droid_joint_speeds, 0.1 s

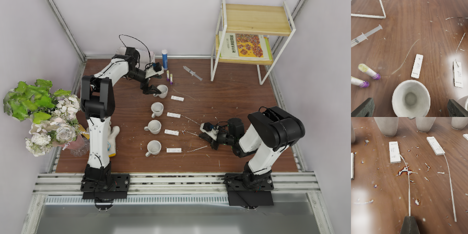R joints 18 100 7 55 -42 -31, 218 -120 13, 34 81 -48, 93 -36 4, 1. L joints -11 133 110 -52 50 73, 464 88 101, 1 -78 -62, -100 0 -1, 93. Camera -150 15 874, 48 -1 -88, -1 -100 1

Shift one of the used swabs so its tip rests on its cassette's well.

[-0.03, -0.03, -0.04, 0.17, -0.10, 0.09, 1.00, 0.00, 0.00, 0.00, 0.00, -0.01, 0.00, 0.00]
